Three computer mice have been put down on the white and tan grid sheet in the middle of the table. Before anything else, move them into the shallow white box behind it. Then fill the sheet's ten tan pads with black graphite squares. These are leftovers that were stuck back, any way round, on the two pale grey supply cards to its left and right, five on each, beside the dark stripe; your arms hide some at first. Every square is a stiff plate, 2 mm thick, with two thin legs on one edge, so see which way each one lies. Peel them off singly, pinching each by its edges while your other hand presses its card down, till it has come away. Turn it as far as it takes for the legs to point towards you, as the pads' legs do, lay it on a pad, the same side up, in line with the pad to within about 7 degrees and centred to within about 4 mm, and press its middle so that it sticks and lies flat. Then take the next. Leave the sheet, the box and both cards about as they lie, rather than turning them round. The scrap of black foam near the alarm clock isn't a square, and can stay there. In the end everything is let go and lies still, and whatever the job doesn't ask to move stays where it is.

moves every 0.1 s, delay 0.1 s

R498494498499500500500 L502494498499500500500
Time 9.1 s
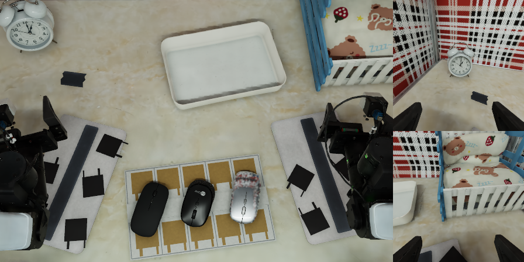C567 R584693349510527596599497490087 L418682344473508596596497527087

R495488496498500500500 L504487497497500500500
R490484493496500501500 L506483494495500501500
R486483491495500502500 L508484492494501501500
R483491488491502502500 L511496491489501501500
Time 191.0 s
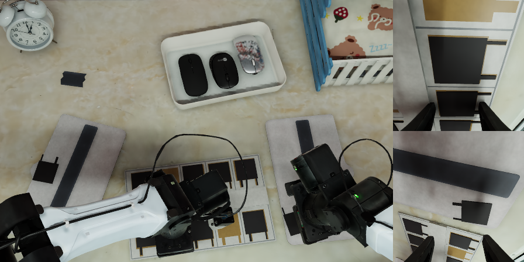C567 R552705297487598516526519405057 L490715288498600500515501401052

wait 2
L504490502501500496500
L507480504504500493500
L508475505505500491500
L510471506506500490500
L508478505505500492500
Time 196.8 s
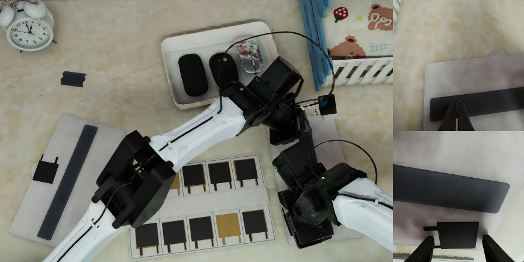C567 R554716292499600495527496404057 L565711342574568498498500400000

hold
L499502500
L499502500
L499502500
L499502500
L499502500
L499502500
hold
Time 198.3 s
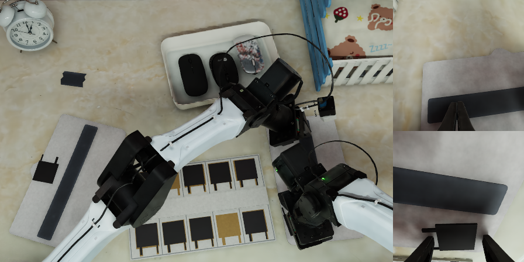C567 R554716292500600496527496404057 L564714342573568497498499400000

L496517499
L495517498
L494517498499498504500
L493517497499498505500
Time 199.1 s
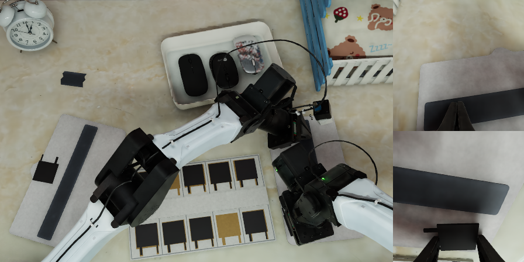C567 R554716293499600496527496404043 L565715342578563497496501400000

R500500499499500500494 L491517497498498507500
R500500499499500500494 L491517497498498507500
R500500499499500500504 L491517497498498507500
L491517497498498507500
R498496501501500501500 L491517497498498507500
R497493503503500502500 L491517497498498507500
R496489505505500504500 L491517497498498507500
R495485507507500505500 L491517497498498507500
R494482509509500506500 L491517497498498507500
R494482508509500506500 L492516497498498506500
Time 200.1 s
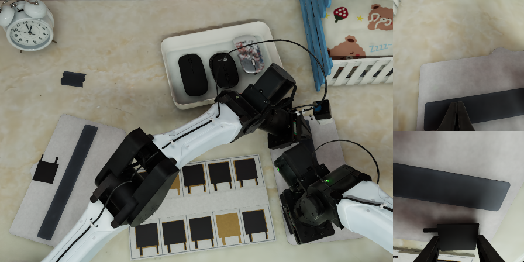C567 R554714294497600500527501404043 L565715342578563497496501400000

R496481506506500504500 L492516497498498506500
R497480504504500503500 L492516497498498506500
R498476503 L497506501499498505500
R497471505 L503497506501498503500
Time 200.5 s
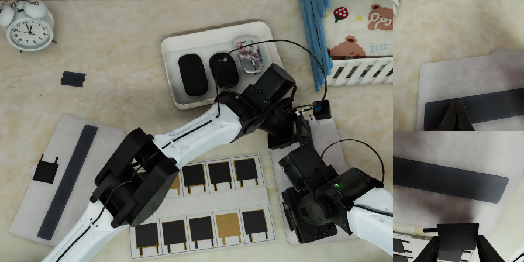C567 R553710294495600504526505404043 L565715342578563498496501400000

R495476504502495501500 L502490506501498503500
R493485502502491501500 L502484505
R491492500502483499500 L499467502499499502500
R488495501502476499500 L498450500498500501500
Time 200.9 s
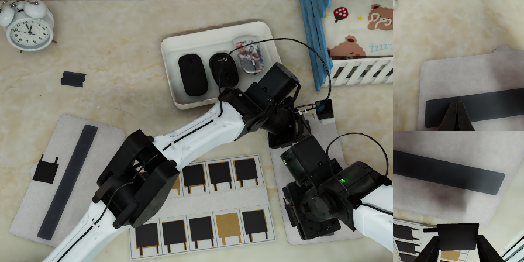C567 R553705295494600505530506405043 L564715342574568499498500400000

R484494502503467499500 L494427500499499500500
R482494504503462498500 L489411499499498498500
R480494504504458498500 L472418496498496500500
R479494504504456498500 L460421495498493500500
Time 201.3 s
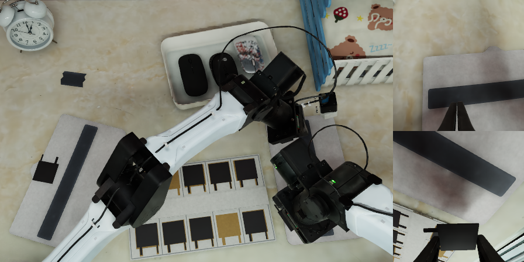C567 R549705293496600502557505418043 L560707340567574495500494400000

R480495504504455498500 L445432495498490501500
R480495505504455498500 L438447498498487501500
R479495505504455499500 L433463499498485502500
R479494505505454499500 L432472499499485503500
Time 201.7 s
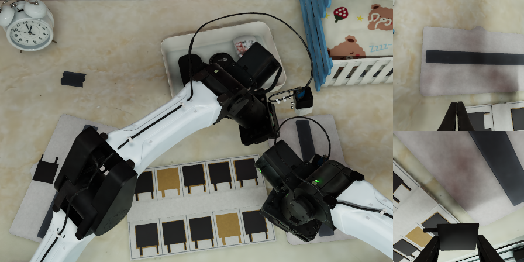C567 R544705292498600501589502455043 L536698333556583494514484402000

R479494505505454499500 L433475500497479503514
R478494505505454499500 L435474503495473503507
R478494506504454499500 L436475505491463502507
R478495505504454500500 L438478507488454503500
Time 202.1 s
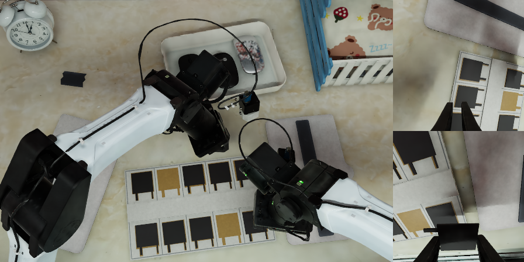C567 R540705292499600501600501492043 L513701329545589495536477409009

R478495505504454500500 L437481506486448503510
R478495504504454500500 L438482507486445503508
R477494504504454500500 L437482506487442503511
R477494504504454500500 L437483506488441504507
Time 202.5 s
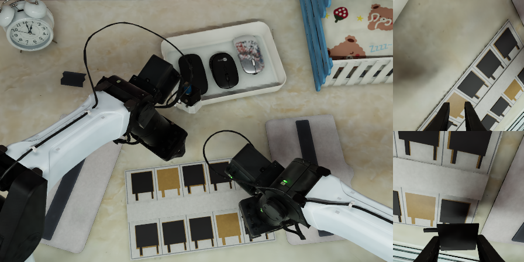C567 R536705292500600501594499535043 L490702327535594499577471444019

R477495504503454501500 L436484506491440504511
R477495503503454501500 L435485505492439504508
R477495503503454501500 L433487504494438504511
R477495502503454501500 L433487505496438504507
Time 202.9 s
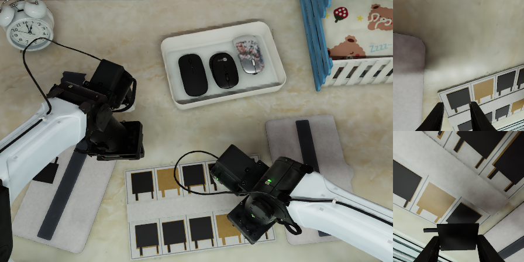C567 R531705292501600502570498572043 L468703324523597501597477502033

R476496502503454501500 L432489505499438504511
R477498501502454501500 L432490505501438505508
R477500501502455501500 L433490506503439505510
R477502501502456501500 L435490508506441505507
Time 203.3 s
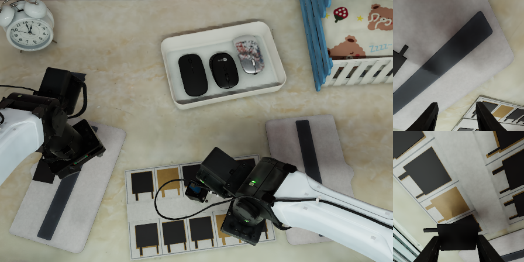C567 R527705292501600503533497594043 L445705322512599503579489561047

R479508501502462502500 L443490510508448504508
R480513502502467503500 L450490511510454504505
R483515503502478504500 L462488514511464503500
R486516503502486504490 L470487515511472503500
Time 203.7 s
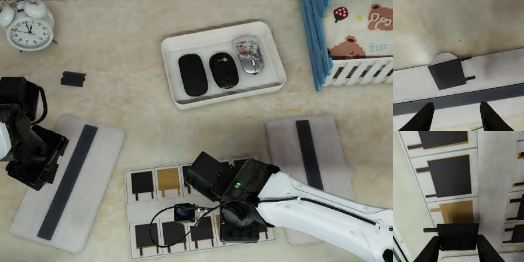C567 R523709292502600503498497600044 L427708320503600504539495592056

R490511501501492504490 L482485516511482502500
R491506500501495504504 L490484516511489501500
R491502500501497504500 L495484515510494501500
R492501500500498503500 L496484515510496501500
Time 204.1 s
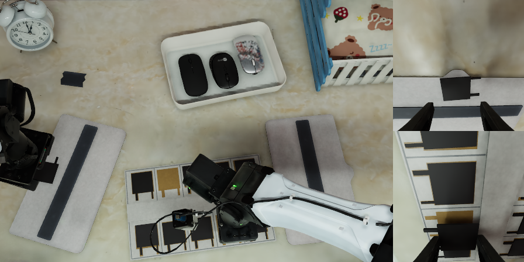C567 R522712293501600504490496599044 L422708320499600506522495597056

R493501499500498503500 L496484515510497501500
R493501499500498503500 L497484514510498500500
R494501499 L497486512508498500500
R496501498 L498491509505499500500
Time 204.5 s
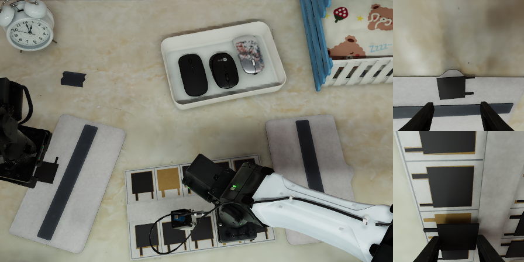C567 R521712293499600505489495599044 L422706322498599511521490597056

R497500498 L500496506
R498500498 L501497505
L501497504
L501497504
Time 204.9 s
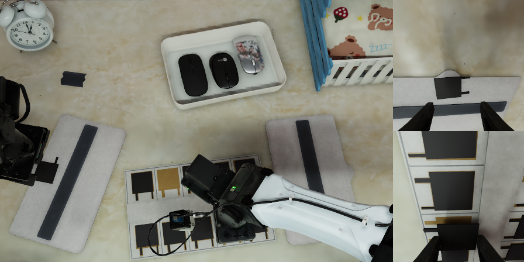C567 R520712293498600505488495599044 L421705323498599513520487597056

L501498503
hold
hold
R501500500500501499490
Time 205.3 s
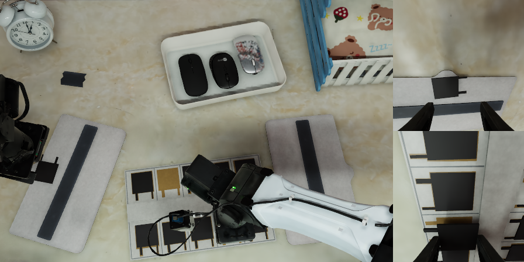C567 R520712293498600504488495599044 L421704324498599514520486597056

R501500500500501499504
R502503499499500498500
R504505499499500497500
R505507498498500497500
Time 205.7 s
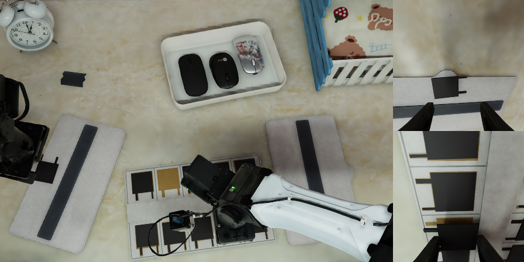C567 R521713293498600504488496599044 L421704324498599514520486597056

R505508498498500496500
R505507498498500497500
R504507498498500497500
R503504499
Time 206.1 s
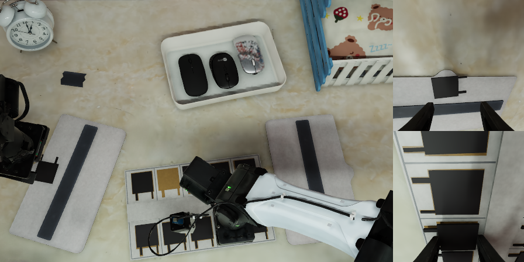C567 R521715292502600502488499599044 L421704324498599514520486597056

R503502500499500498490
R502500500
R502500500500500499504
R502500500
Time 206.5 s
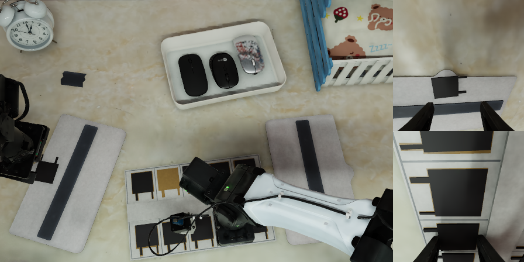C567 R522716292502600501488499599043 L421704324498599514520486597056

R502500500
R502500500
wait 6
R502500500500500499514
R502500500500500499508
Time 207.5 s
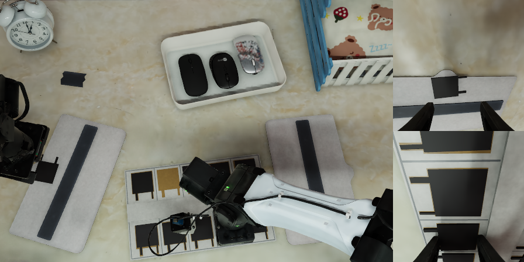C567 R522716292502600501488499599045 L421704324498599514520486597056

hold
R499499502
R498499502
R498499502
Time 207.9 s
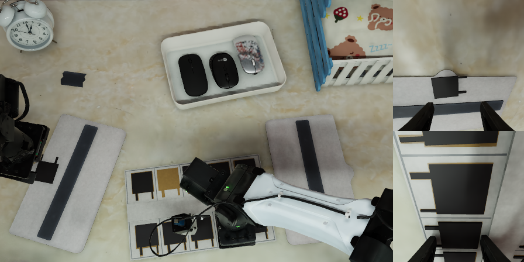C567 R523716291504600501488500599052 L421704324498599514520486597056

R498499502
R495490504503500505500
R492480506505500508500
R490475506506500509500
R490472507507500510500
R492479505505500508500
R494487504503500505500
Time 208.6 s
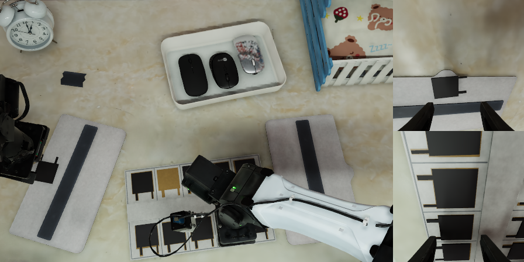C567 R521711293498600505488495599052 L421704324498599514520486597056

R495495502501500503460
R494499501500500501460
R495503500499500500468
R496506500499500499488
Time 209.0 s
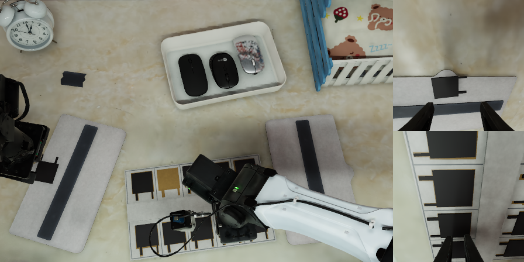C567 R521711293498600505488495599002 L421704324498599514520486597056

R498509498498500498500
R499509498498500498500
R499510498498500498500
R499511498498500498500
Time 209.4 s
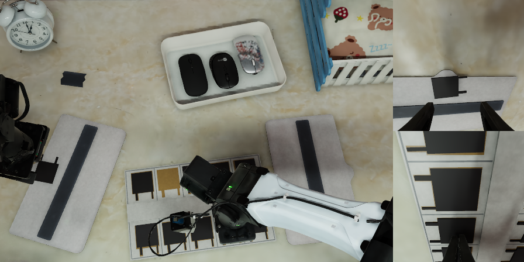C567 R522714292502600502488498599000 L421704324498599514520486597056

R498512498
R498513499499500499500
R498512499
R498513499
